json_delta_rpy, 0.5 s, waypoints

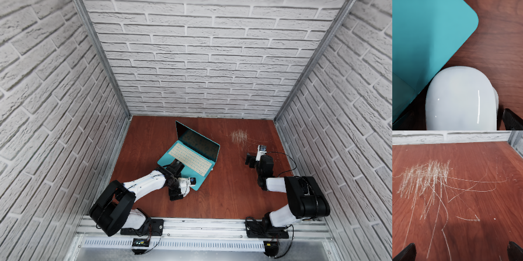R 384 -321 64, 88 -12 -46, -12 -99 3, 92. L 184 137 18, 4 -29 -96, -99 -15 0, 92. Camera -99 65 918, 62 -1 -79, 2 -100 3

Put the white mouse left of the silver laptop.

{"left": {"position": {"x": -1.2, "y": 1.0, "z": 2.1}, "rotation": {"roll": 0.0, "pitch": -0.3, "yaw": 0.0}}}
